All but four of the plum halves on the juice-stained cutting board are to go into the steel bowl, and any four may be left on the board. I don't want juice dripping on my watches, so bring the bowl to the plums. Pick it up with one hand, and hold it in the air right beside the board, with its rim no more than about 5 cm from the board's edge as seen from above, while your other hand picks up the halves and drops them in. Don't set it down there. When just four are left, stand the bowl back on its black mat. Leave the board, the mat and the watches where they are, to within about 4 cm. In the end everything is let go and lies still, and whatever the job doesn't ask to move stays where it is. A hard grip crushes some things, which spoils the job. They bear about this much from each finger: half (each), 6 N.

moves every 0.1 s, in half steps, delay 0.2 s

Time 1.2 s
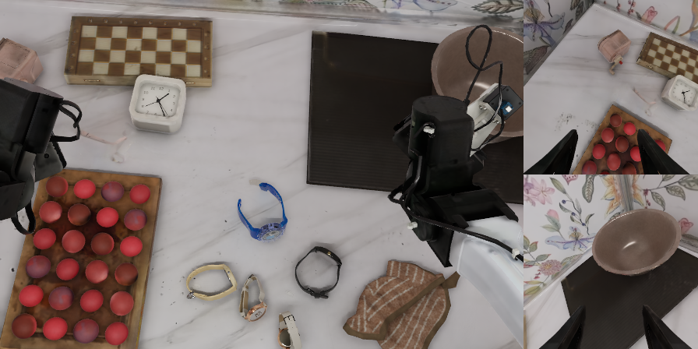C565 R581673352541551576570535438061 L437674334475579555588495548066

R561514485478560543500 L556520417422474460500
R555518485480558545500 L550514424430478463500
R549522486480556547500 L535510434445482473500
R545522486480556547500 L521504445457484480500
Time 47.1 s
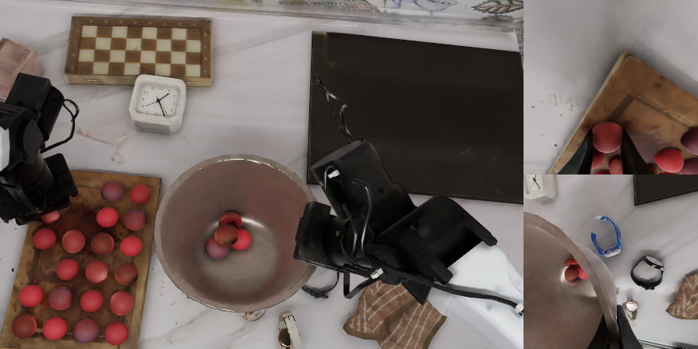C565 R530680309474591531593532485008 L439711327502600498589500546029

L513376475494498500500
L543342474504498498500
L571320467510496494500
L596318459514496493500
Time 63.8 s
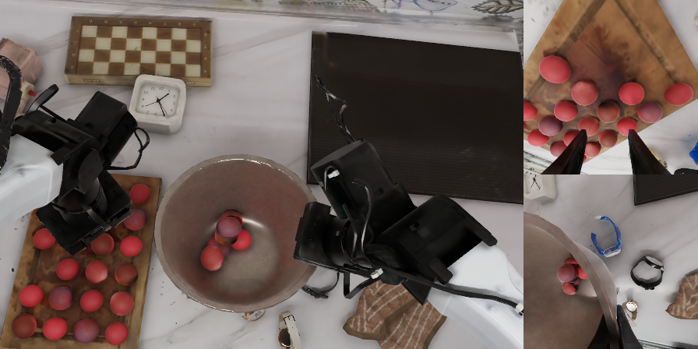C565 R530680309474591531593532485008 L459702316501600499573500568046

L506554506502502500500
L506536506
L504520502500502500500
L506510502500500500481
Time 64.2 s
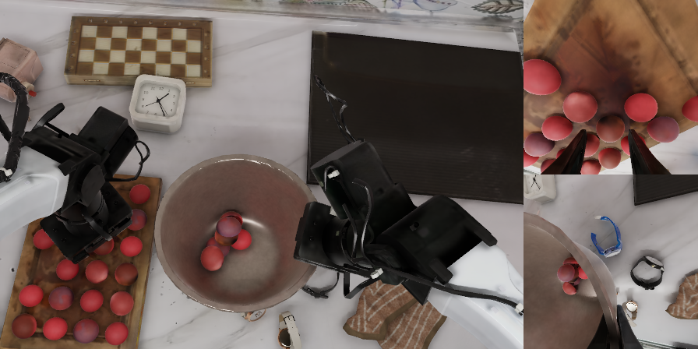C565 R530680309474591531593532485008 L459708316501600499573500568046

L506506502500500500481
L506506502500502500489
L504506502
L506506502
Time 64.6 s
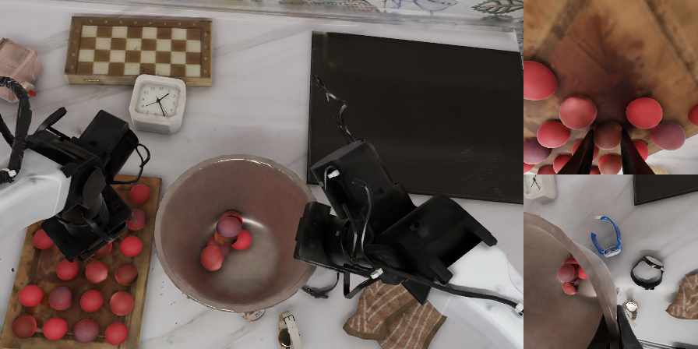C565 R530680309474591531593532485008 L459710316501600499573500568029

L504506502
L500482490496500502500
L493460478490500506500
L493416476490502506500
L495376478492504504500
L507334482504512500500
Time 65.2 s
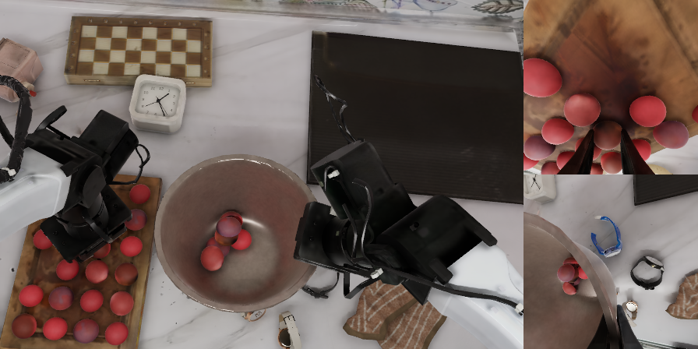C565 R530680309474591531593532485008 L458709314500600496573503568029

L515306477510518496500
L541304474516520495500
L563316473520516495500
L607368475522514493500
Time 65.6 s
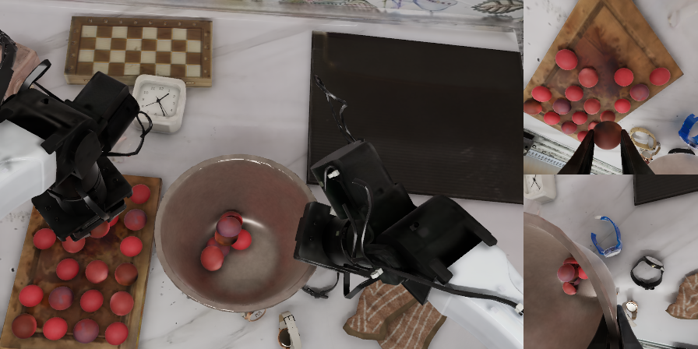C565 R530680309474591531593532485008 L461691316501600499576500565029

L639410481526510491500
L661468484526510491500
L674506492526510491500
L632544504522506489500
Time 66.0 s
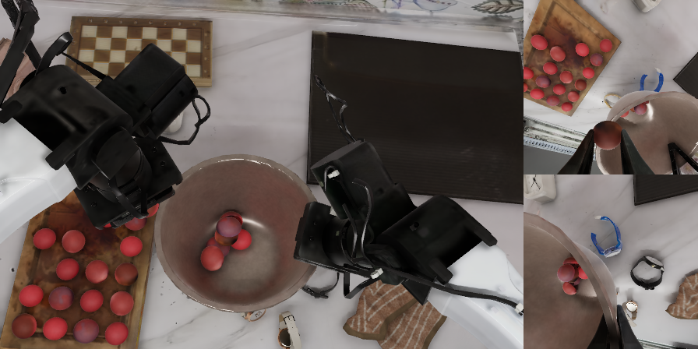C565 R530680309474591531593532485008 L483665313511598514584483552029

L597562519521500485500
L537560518514496491500
L498554510506494502500
L496522506506496502500
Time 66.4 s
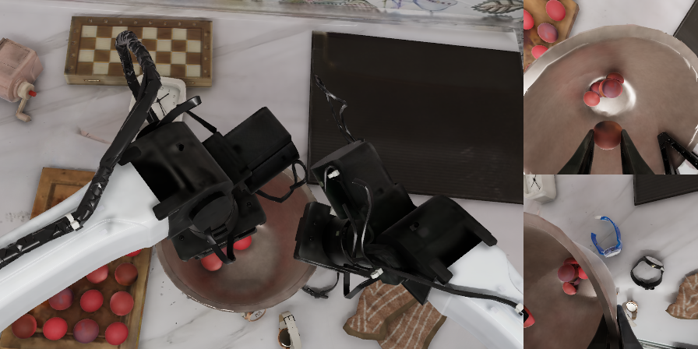C565 R530680309474591531593532485008 L503675309514597517588479543029

L500500508508496500500
L505488512508496498500
L502488510508496498500
L502488510508496498500
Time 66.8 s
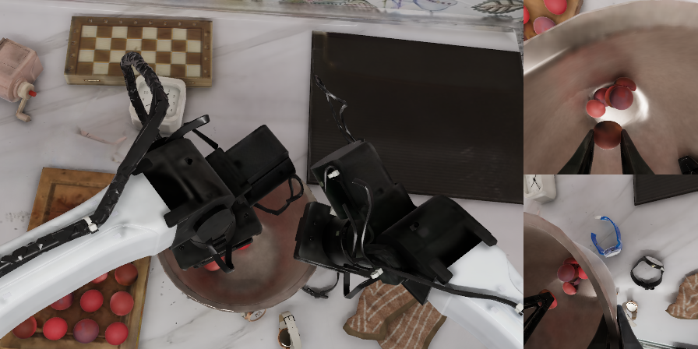C565 R530680309474591531593532485008 L502682308512598516588482544029

L502488508508496498500
L500488508506498498500
L500490506
L500490502
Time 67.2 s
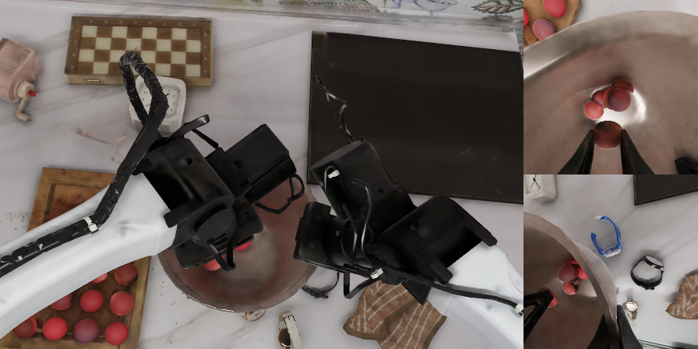C565 R530680309474591531593532485008 L502681309512598518587481545029

L500490500
L500490500
L500490500
L500492500
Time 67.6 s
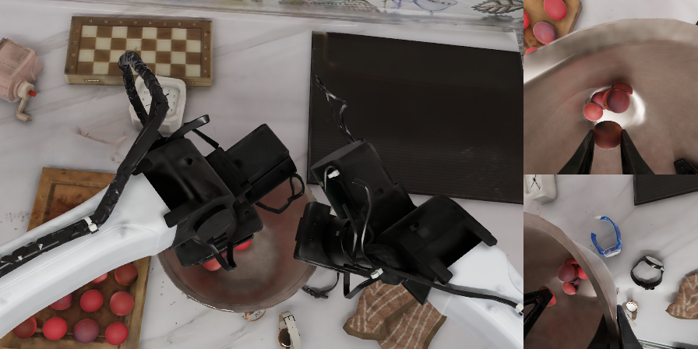C565 R530680309474591531593532485008 L502681310512598519587481545029

L500492500
L500492500
L502494500
L502498500
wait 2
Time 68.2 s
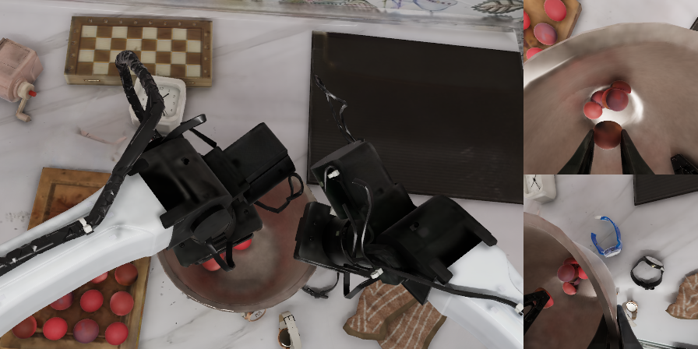C565 R530680309474591531593532485008 L502680310513597519587480545029

L502500500500500500516
L502500500500500500516
L502500500500500500510
hold
hold
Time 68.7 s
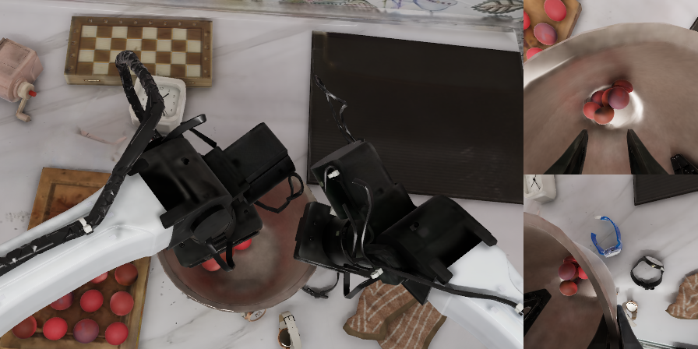C565 R530680309474591531593532485008 L502680310513597519587480545044

hold
L486480491496500506500
L473456483490500510500
L439430487488504511500
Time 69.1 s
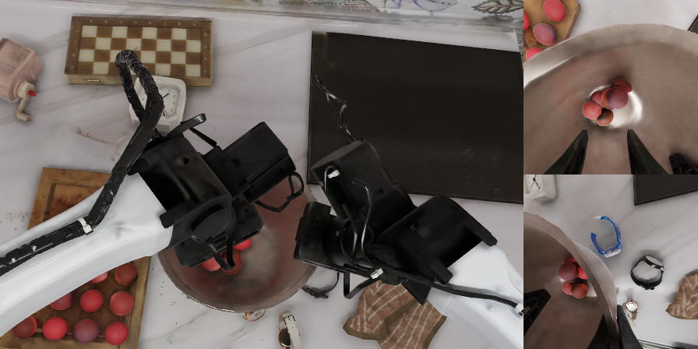C565 R530680309474591531593532485008 L502680310513597520587479545044

L407422490485506513500
L368454500483506513500
L348472511482506509500
L342508509482506509500
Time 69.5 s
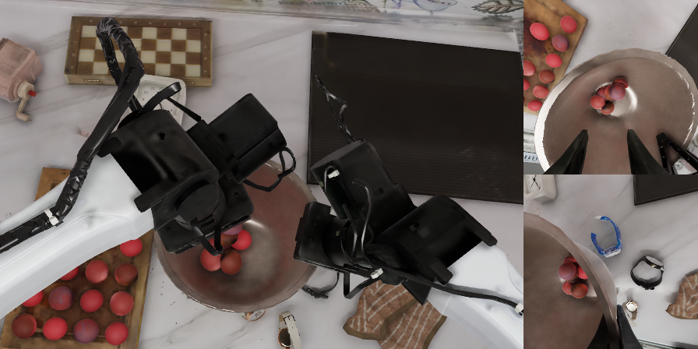C565 R530680309474591531593532485008 L496668311512597519587480545044

L346536507480506509500
L369578514482506509500
L389602523486506505500
L411628518486504505500
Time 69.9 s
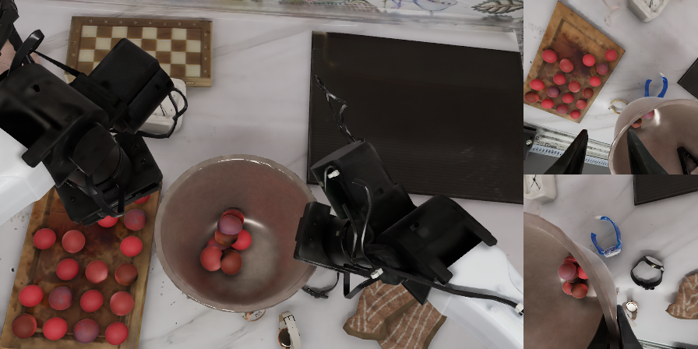C565 R530680309474591531593532485008 L470667316508599514586486550044

L425640514486502505500
L451630516492502500500
L469618525498500498500
L482596511494500498500
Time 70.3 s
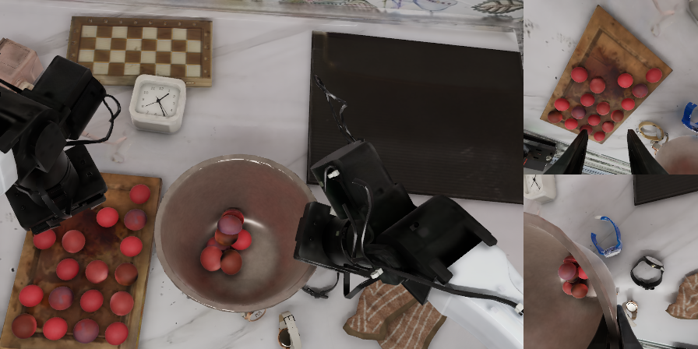C565 R530680309474591531593532485008 L453685317502600504585496553044

L487580489488500501500
L491554482488500501500
L493536484490500500500
L495526488490500500500
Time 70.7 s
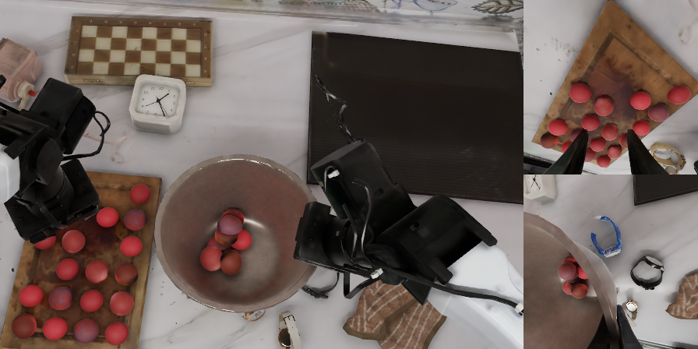C565 R530680309474591531593532485008 L450697318501600503584497554044

L495526486490500500500
L495526486490500500500
L495526486490500500500
L495524486490500500500
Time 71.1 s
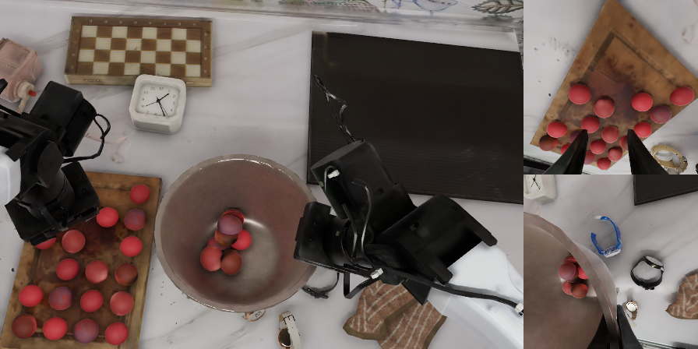C565 R530680309474591531593532485008 L450698318501600503584497554044

L496514490492500500500
L498506494
hold
hold
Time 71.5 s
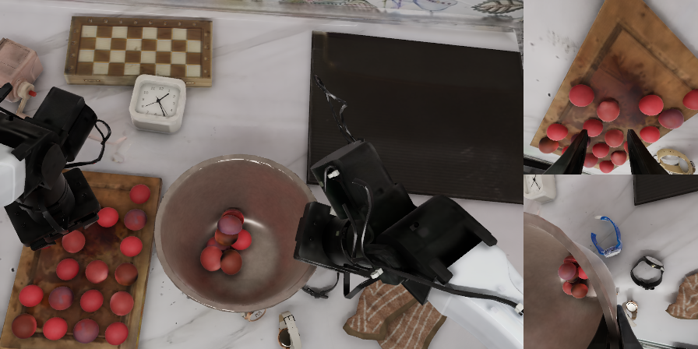C565 R530680309474591531593532485008 L449701317501600499584500554044

hold
L504524508504500498500
L507546518510500496500
L505556514506500498500
L504550510504500498500
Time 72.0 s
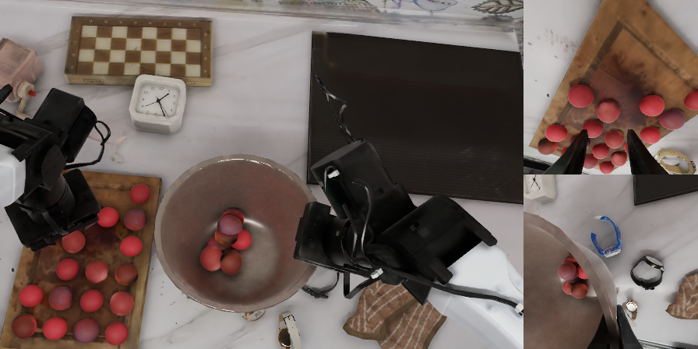C565 R530680309474591531593532485008 L449703316501600499584500554044

L502528508502500500500
L500514504
L500504504502500500483
L500504504502500500483
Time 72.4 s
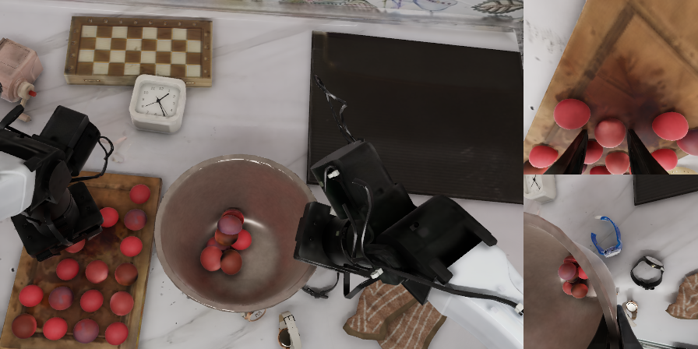C565 R530680309474591531593532485008 L449711316501600498584500554044

L502500504502500500490
L502500504
L500500504
L500500504
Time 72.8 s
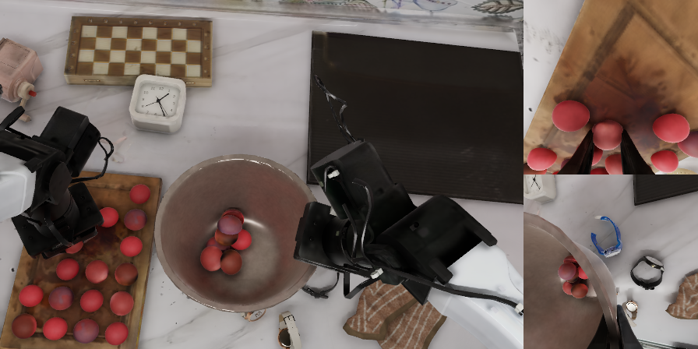C565 R530680309474591531593532485008 L449711316501600498584500554029

L498480492496500502500
L493460482490500504500
L495420478490500504500
L501384480492500502500
L523350483502504498500
L543332478510508496500
L563330473514510493500
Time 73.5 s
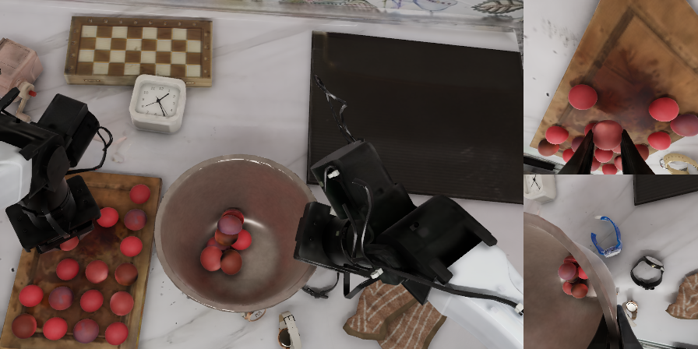C565 R530680309474591531593532485008 L449705315500600494584503554029

L575336468514510493500
L595360474516506493500
L615382479518502491500
L641422481520502491500
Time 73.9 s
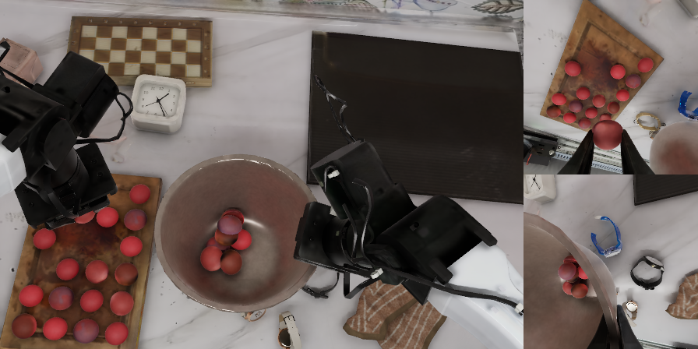C565 R530680309474591531593532485008 L459680316504600504588494548029

L656458489520502491500
L658500493520502491500
L660518499524504489500
L623542510521500487500
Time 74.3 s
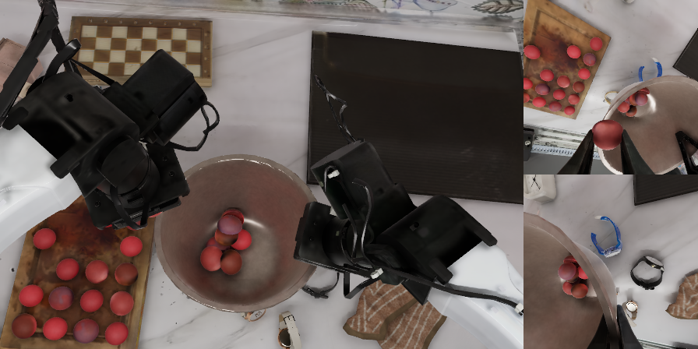C565 R530680309474591531593532485008 L485665312512598514591483538029

L591556520521500483500
L539556512512496491500
L502552506504496502500
L500518504506496502500
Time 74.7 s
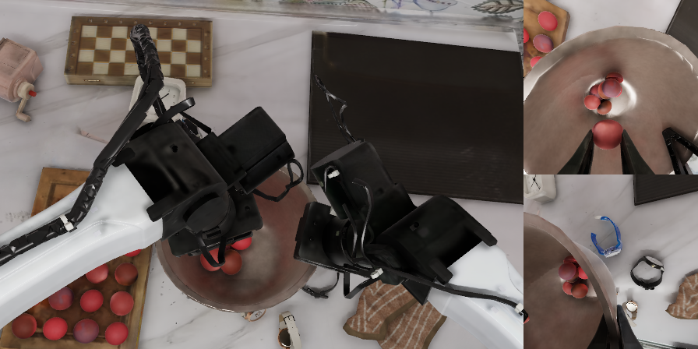C565 R530680309474591531593532485008 L502675309516597518593479532029

L504502506508496500500
L506492508508496498500
L506492506506498498500
L504492506506498498500
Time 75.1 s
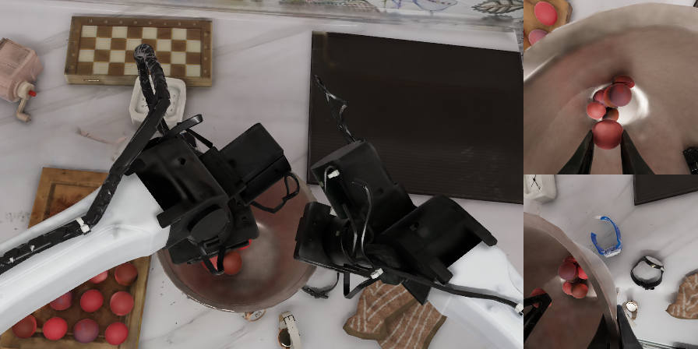C565 R530680309474591531593532485008 L502681309514598517593481533029

L504492504506498498500
L504492504
L502492502
L500492502
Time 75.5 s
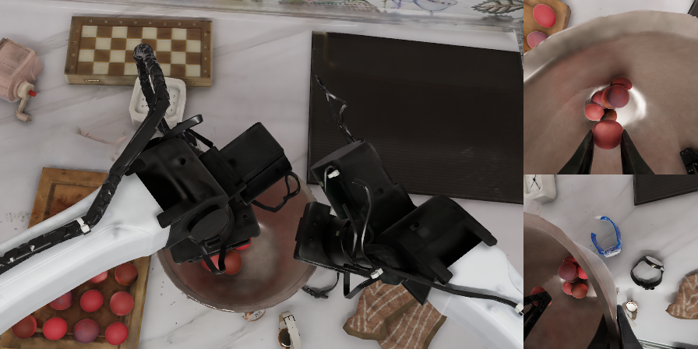C565 R530680309474591531593532485008 L502681309514597518592480533029

L500494500
L500494500
L500494498
L500494498
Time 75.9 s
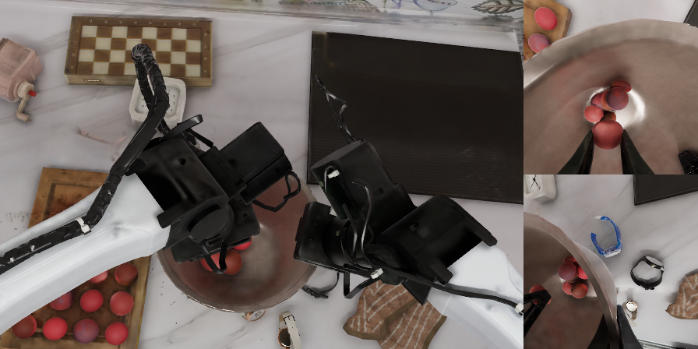C565 R530680309474591531593532485008 L502681310514597520592480534029

L500494498
L500494498
L500496498
hold
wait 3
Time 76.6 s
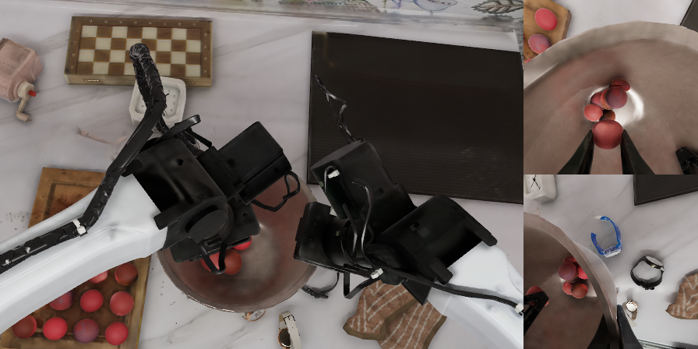C565 R530680309474591531593532485008 L502680310515597520592479534029

L500502500500500502518
L500502500500500502518
L500500500500500502511
hold
hold
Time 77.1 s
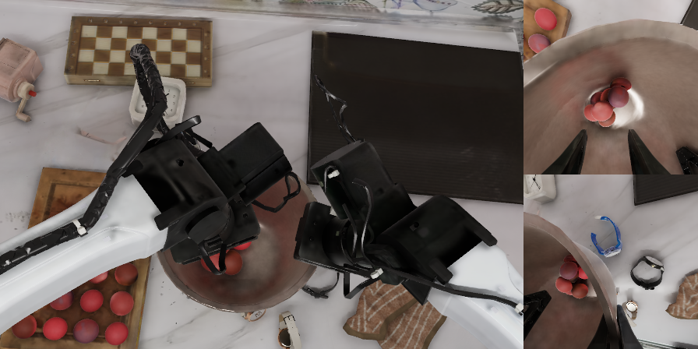C565 R530680309474591531593532485008 L502680310515597520592479533046

hold
L486474493494500506500
L473450483490502510500
L435426489488504509500
